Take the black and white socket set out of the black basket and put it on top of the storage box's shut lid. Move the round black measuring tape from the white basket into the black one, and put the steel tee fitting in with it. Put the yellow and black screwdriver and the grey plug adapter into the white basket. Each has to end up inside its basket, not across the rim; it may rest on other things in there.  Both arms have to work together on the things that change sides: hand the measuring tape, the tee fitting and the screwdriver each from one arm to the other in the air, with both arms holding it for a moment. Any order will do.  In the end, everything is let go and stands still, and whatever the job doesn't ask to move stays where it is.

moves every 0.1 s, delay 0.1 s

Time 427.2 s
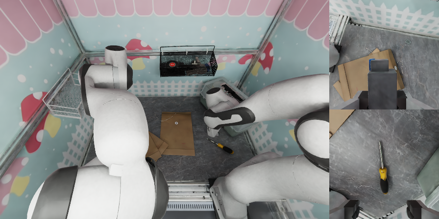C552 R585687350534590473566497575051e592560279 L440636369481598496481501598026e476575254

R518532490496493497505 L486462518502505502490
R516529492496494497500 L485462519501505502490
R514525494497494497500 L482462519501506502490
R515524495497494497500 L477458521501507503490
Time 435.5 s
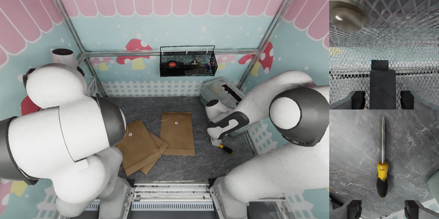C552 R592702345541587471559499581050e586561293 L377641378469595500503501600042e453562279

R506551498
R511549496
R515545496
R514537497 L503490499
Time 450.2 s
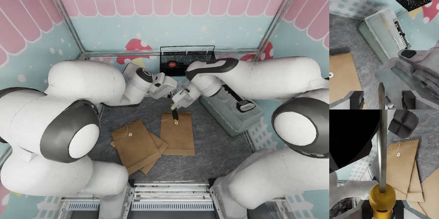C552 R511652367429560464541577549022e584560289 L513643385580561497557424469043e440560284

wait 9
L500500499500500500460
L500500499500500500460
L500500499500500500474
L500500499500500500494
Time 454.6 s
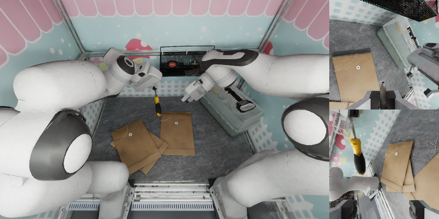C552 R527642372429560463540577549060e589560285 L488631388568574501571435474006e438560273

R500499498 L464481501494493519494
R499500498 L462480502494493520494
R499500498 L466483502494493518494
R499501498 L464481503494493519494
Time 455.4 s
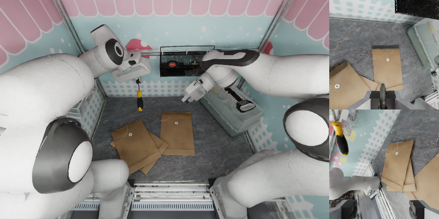C552 R527642371429560463540578549060e590560285 L467620388539592502591461488006e439560268

L466482503495492519494
L464480504495492520494
L461479504495492521494
L466481504495492519494
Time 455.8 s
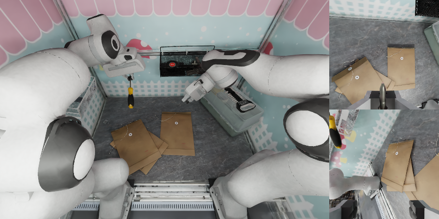C552 R527642371429560463540578549060e590560285 L456615388523597500597477495006e440560268

L463481505496492519494
L460481506495492519494
L459483507495492519494
L456484509495492518494
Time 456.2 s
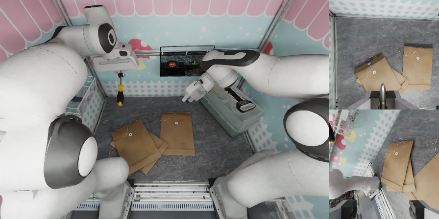C552 R527642371429560463540577549060e590560285 L445610387506600499600494501006e441560268

L454486511496492518494
L452488512495492518494
L463492513496494513494
L463493514496494512494
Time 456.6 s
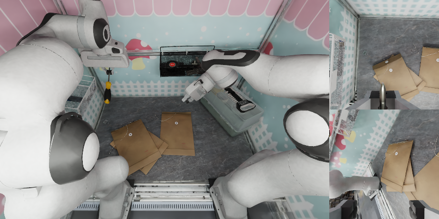C552 R527642371429560463540577549060e590560285 L432605387490599497599510507006e441560269

L459494515496494512494
L453494515495494514494
L462495515496494511494
L460495515496494510494
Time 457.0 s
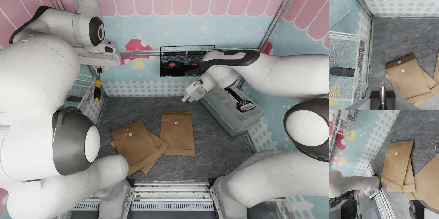C552 R527642371429560463540577549060e590560285 L420603387480598494597520510006e441560272

L457495515496495511494
L451494514496494512494
L460496514497495510494
L459497514497495509494
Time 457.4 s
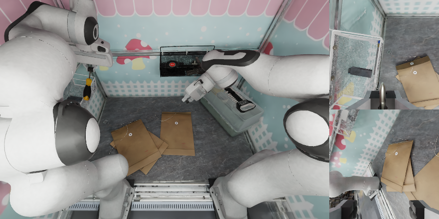C552 R527642371429560463540577549061e590560285 L409602388472596491595529514006e440560275

L456498514497496510494
L450499514497496512494
L450510515497496511494
L453521517498497509494
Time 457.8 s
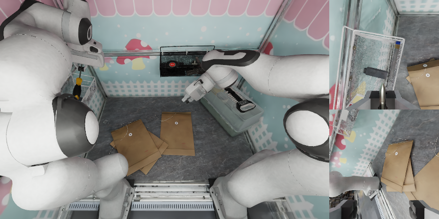C552 R527642371429560463540577549061e590560285 L397601388465593488591537517006e439560278

L465521517499498507494
L474529516499499505494
L481533513499500505494
L484538512500500505494
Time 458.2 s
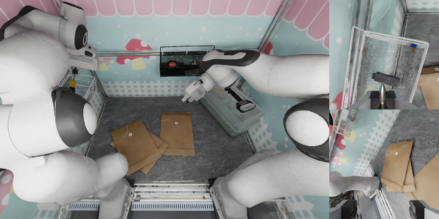C552 R527642371429560463540577549061e590560285 L388607390462591486590540518006e437560281

L486539510500499505494
L488531510500499504494
L488527510500499504494
L488523510501499504494
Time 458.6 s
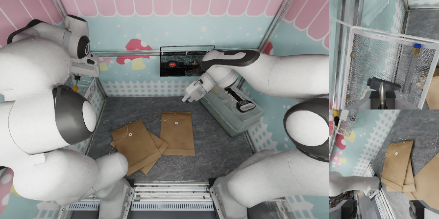C552 R527642371429560463540577549061e590560285 L386617390462591485590541517006e436560282

L488522510501499505494
L489521510501499504494
L491516510501500504494
L491513511501500504494
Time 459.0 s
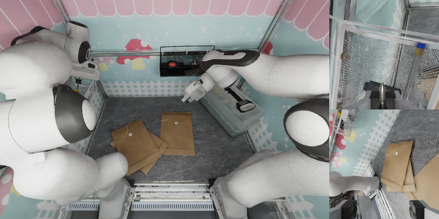C552 R527642371429560463540577549061e590560285 L385622390462591485590541518006e435560283

L490512510501500504494
L489513510501499504494
L490512510501499504494
L489513510500499504494
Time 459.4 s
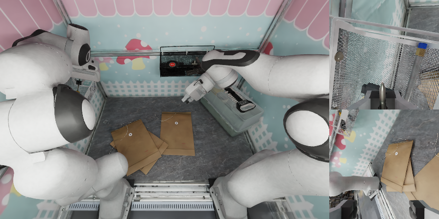C552 R527642371429560463540577549061e590560285 L384624390462591485590541518006e435560283

L489513510500500505494
L490511510500500505494
L491509511501500504494
L492507511501499504494
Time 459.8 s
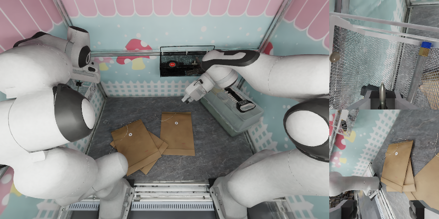C552 R527642371429560463540577549061e590560285 L383626390461591485589541517006e435560283

L493506511501499504494
L493506511501499504494
L493506511501500504494
L495506510
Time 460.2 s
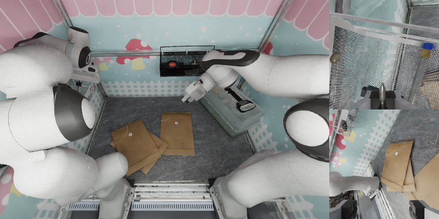C552 R527642371429560463540577549061e590560285 L382626390460590485589542518006e435560284

L497504507
L499501505
L500498503
L501496502
